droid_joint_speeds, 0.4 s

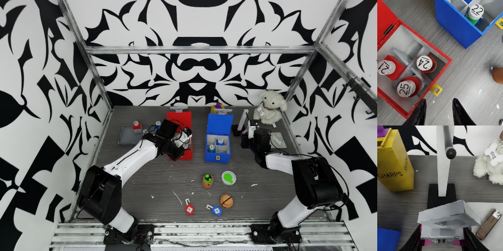R joints 8 96 42 23 5 4, 449 -253 100, 87 4 -50, 4 -100 0, 44. L joints -27 89 67 -36 9 19, 328 103 131, 35 -38 -86, -76 -65 -2, 32. Camera -128 72 892, 63 -1 -78, -1 -100 1

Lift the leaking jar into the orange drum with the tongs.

[0.00, 0.00, 0.01, -0.01, 0.00, 0.00, 0.58, 0.00, 0.00, 0.00, 0.00, 0.00, 0.00, 0.65]
